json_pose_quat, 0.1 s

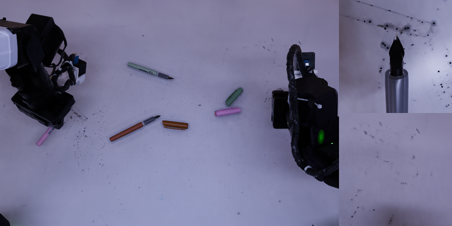R 322 -251 94, 87 -15 -46, -7 -98 18, 56. L 268 246 55, 2 0 -100, -47 -88 -1, 10. Camera -109 1 695, 53 1 -85, 2 -100 0
{"right": {"position": [0.322, -0.251, 0.094], "rotation": [0.097, 0.855, 0.014, 0.510], "gripper": 0.056}, "left": {"position": [0.268, 0.246, 0.055], "rotation": [0.001, -0.970, 0.243, -0.009], "gripper": 0.010}}

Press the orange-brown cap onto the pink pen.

{"right": {"position": [0.314, -0.230, 0.088], "rotation": [0.137, 0.881, 0.058, 0.449], "gripper": 0.042}, "left": {"position": [0.259, 0.227, 0.092], "rotation": [-0.010, -0.974, 0.226, -0.025], "gripper": 0.000}}
